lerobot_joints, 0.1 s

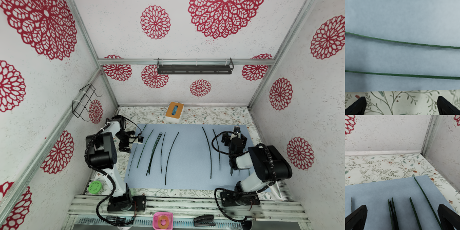R joints 1 91 12 59 22 1, 351 -357 100, 90 -34 -26, -33 -94 10, 93. L joints 10 108 73 -56 11 106, 333 323 50, 2 -19 -98, -99 13 -5, 93. Camera -155 46 901, 66 -1 -75, -4 -100 -2
{"right_j1.pos": 0.9, "right_j2.pos": 90.5, "right_j3.pos": 12.5, "right_j4.pos": 59.3, "right_j5.pos": 21.5, "right_j6.pos": 0.8, "right_grip.pos": 100, "left_j1.pos": 9.5, "left_j2.pos": 108.2, "left_j3.pos": 73.4, "left_j4.pos": -56.2, "left_j5.pos": 10.9, "left_j6.pos": 105.9, "left_grip.pos": 100}

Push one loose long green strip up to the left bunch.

{"right_j1.pos": 0.9, "right_j2.pos": 90.5, "right_j3.pos": 12.5, "right_j4.pos": 59.3, "right_j5.pos": 21.5, "right_j6.pos": 0.8, "right_grip.pos": 100, "left_j1.pos": 9.4, "left_j2.pos": 109.5, "left_j3.pos": 73.1, "left_j4.pos": -58.5, "left_j5.pos": 10.0, "left_j6.pos": 108.3, "left_grip.pos": 100}
